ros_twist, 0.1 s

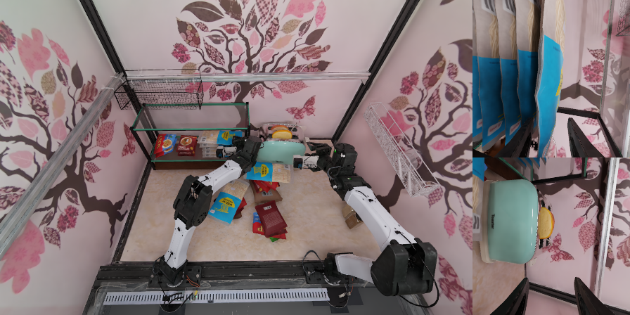R 411 -249 283, 91 27 -32, 32 3 95, 54. L 533 61 214, 91 31 -28, 29 1 96, 40. Camera -123 61 883, 64 0 -77, -2 -100 -1

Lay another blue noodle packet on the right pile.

right_twist: {linear: {x: -0.011, y: 0.014, z: -0.061}, angular: {x: 0.03, y: -0.17, z: 0.43}}
right_gripper: {position: 0.054}
left_twist: {linear: {x: -0.123, y: 0.008, z: 0.023}, angular: {x: 0.04, y: 0.09, z: -0.01}}
left_gripper: {position: 0.040}
